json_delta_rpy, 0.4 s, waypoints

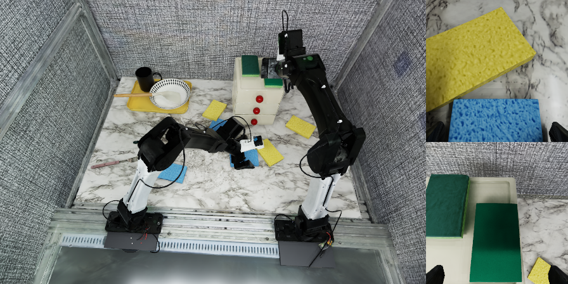R 504 -195 311, 75 1 -67, 2 -100 1, 91. L 294 -126 19, 3 -72 -69, -100 -6 1, 92. Camera -200 6 900, 54 3 -84, 5 -100 0

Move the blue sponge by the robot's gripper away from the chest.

{"right": {"position": {"x": 0.0, "y": 0.0, "z": 0.5}, "rotation": {"roll": 0.0, "pitch": 0.5, "yaw": -0.1}, "grip": 1.00}, "left": {"position": {"x": 2.5, "y": -1.2, "z": -0.9}, "rotation": {"roll": 0.2, "pitch": -1.0, "yaw": 0.6}, "grip": 1.00}}
